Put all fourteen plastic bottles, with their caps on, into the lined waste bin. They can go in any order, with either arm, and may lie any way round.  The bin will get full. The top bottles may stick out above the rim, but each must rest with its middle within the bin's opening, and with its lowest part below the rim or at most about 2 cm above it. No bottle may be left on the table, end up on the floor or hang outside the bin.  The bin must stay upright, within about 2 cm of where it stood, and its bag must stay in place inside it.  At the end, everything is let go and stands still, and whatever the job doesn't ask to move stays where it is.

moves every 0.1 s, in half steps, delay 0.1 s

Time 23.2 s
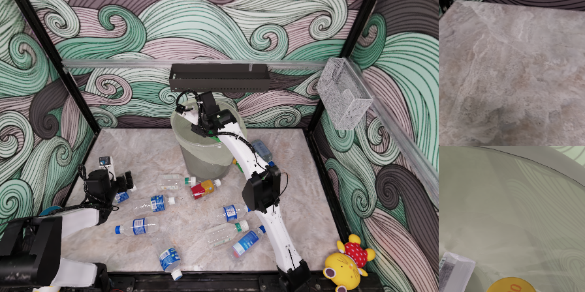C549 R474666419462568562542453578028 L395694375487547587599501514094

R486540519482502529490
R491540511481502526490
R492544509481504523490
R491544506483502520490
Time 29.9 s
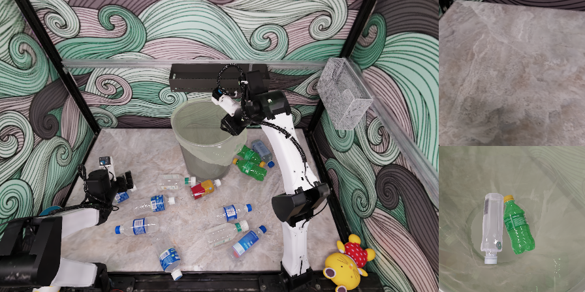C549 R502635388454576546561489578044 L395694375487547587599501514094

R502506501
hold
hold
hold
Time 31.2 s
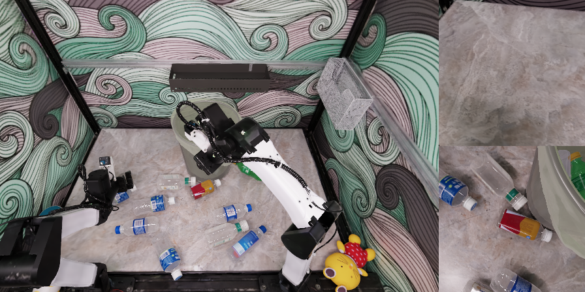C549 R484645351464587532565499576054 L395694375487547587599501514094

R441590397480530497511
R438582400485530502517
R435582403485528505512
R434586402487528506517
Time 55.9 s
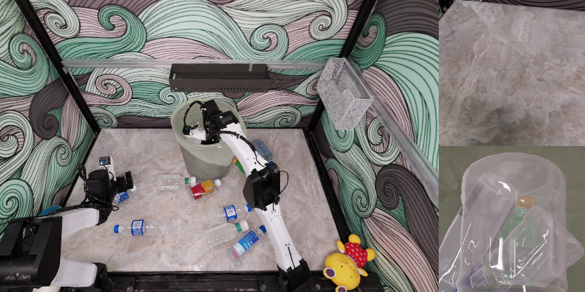C549 R484684406472589535518469593061 L395694375487547587599501514094

hold
hold
hold
R499498502502498501517
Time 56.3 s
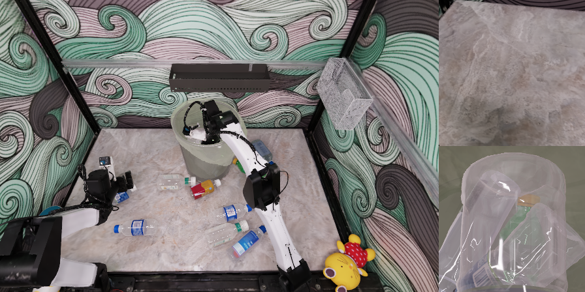C549 R484685406472590534518470594061 L395694375487547587599501514094

R499498502502500501517
R498498499502500501516
R500498500
R499494502
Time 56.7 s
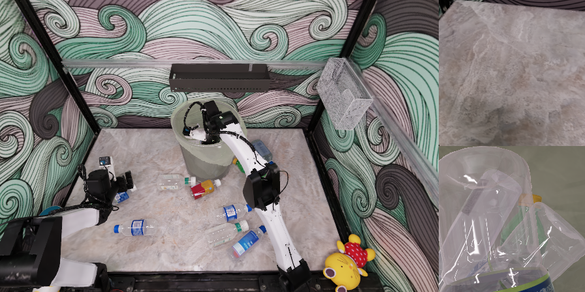C549 R484686405473590533517471594077 L395694375487547587599501514094

R498480503
R498478503505500503500
R485466505502506520500
R471452505497512536500
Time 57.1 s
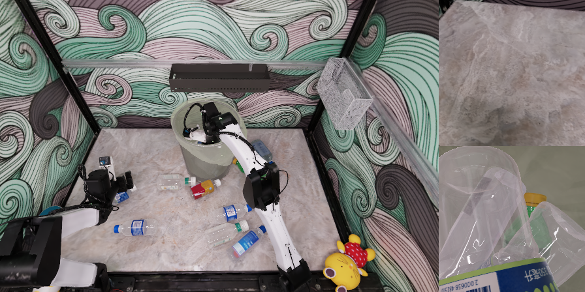C549 R484687405473590533517471594077 L395694375487547587599501514094

R465410511501518552500
R465374518506522563500
R483334520516524562500
R507310523523524557500
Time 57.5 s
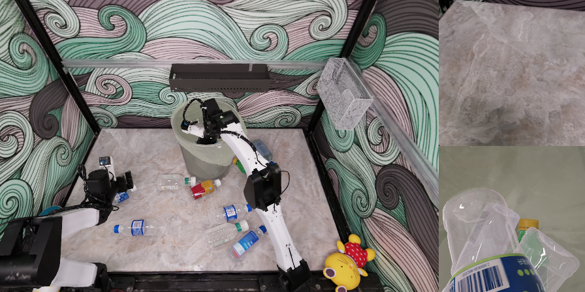C549 R478677406458584536529475592077 L395694375487547587599501514094

R531310510523522547500
R544324494518518539500
R555352464509512527500
R563370436503508518500
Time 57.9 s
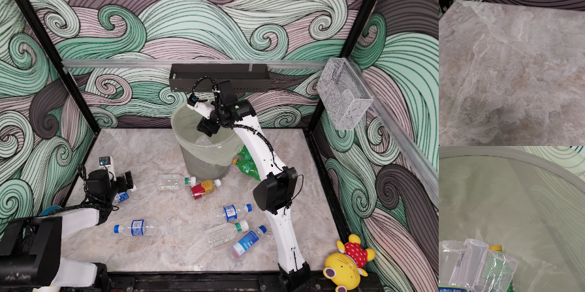C549 R482648408446567551544471585077 L395694375487547587599501514094

R577410399489500503500
R586444377480496490500
R582498376472492478500
R576540382466488472500
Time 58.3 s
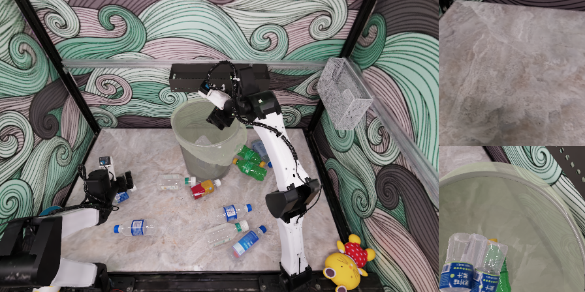C549 R493628395445564554547469583077 L395694375487547587599501514094

R551554421470490477500
R531550458476494485500
R514532485485496493500
R509526494489498495500
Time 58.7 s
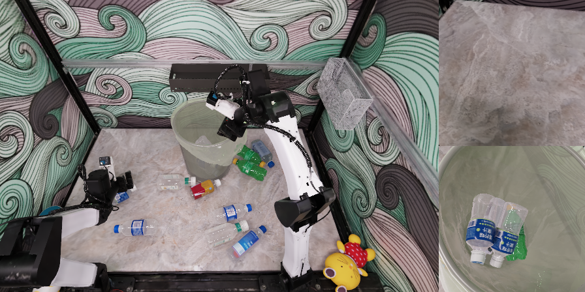C549 R500631383450574546540473587077 L395694375487547587599501514094

R508522495490498496500
R507520497491500499500
R504516500493500500500
R502514501493500500500
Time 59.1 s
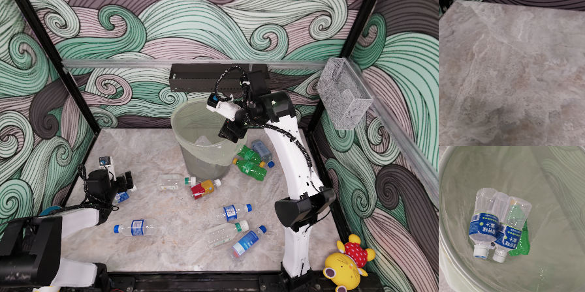C549 R501633382451576544540475588077 L395694375487547587599501514094

R499506502
R496504502
R497504505
R498506503
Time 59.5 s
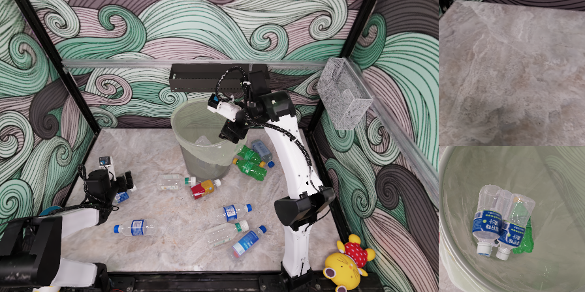C549 R502633381451576542539477589077 L395694375487547587599501514094

R498502503
R498502503
R498502503
hold
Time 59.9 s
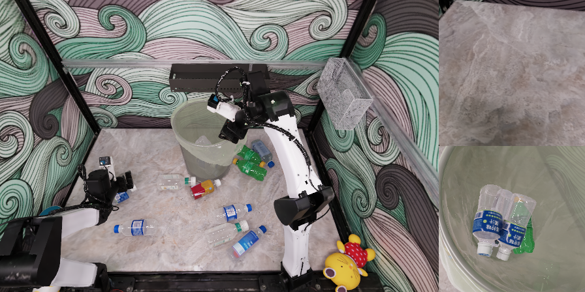C549 R501634382451577541539477589077 L395694375487547587599501514094

hold
R500496500
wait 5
R528504489501502498500
R554510477500506496500
R584524467503508492500
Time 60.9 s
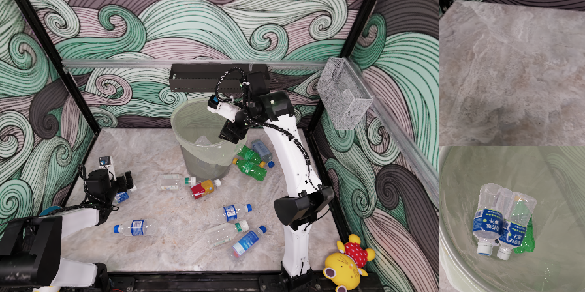C549 R503636382452578540540479589077 L395694375487547587599501514094

R595516465511508493500
R592532473516508493500
R583552484519506493500
R574586499517506492500
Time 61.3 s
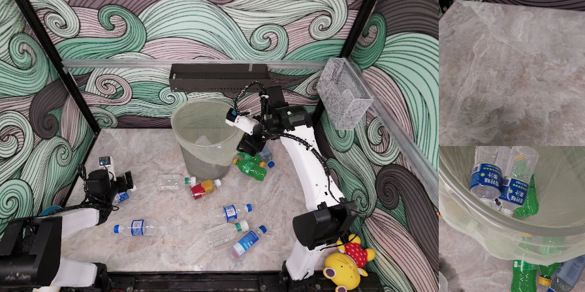C549 R519645375458582540544480587077 L395694375487547587599501514094

R568604507518506490500
R563618516521506489500
R562624522522508488500
R549622538524510484500
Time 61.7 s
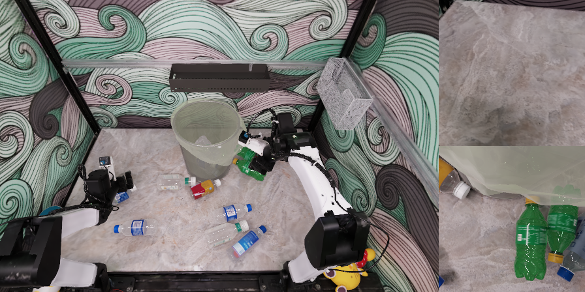C549 R530668372464584540547479586077 L395694375487547587599501514094

R538620552524512480500
R512594568525514478500
R494582578522516476500
R489546564516514482500
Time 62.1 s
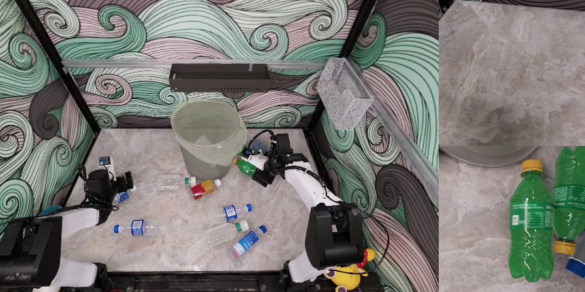C549 R535689376473585545549471582077 L395694375487547587599501514094

R495518539514510490500
R507498519510510495500
R508494510509508496500
R507498504504506498500
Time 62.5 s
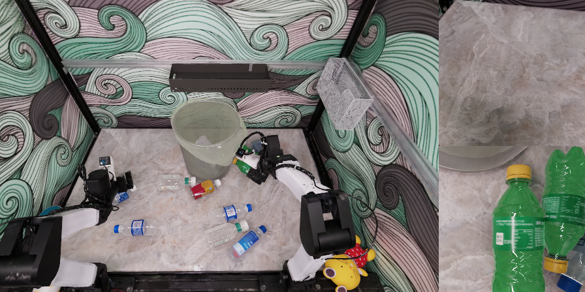C549 R533693383479584550549465580077 L395694375487547587599501514094

R504500500504506498500
R504502498
R502502497
R499496497
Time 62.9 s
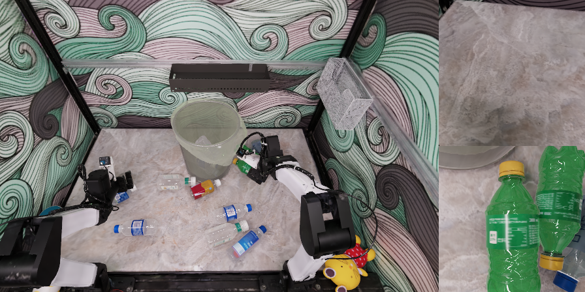C549 R534694383481584552551463578077 L395694375487547587599501514094

R496492500
R496492500
R498492499
hold
